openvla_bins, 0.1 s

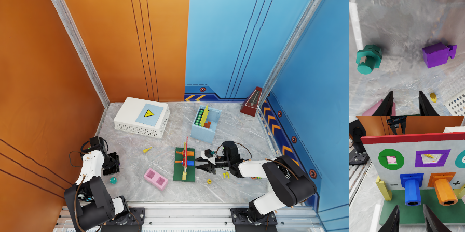R 121 250 842, -95 16 28, 7 -76 65, 36. L -300 273 853, 14 49 86, -21 -84 51, 38. Camera 900, 0 -64 -77

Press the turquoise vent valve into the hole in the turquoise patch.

128 128 128 128 128 128 100 126 130 125 125 125 127 102
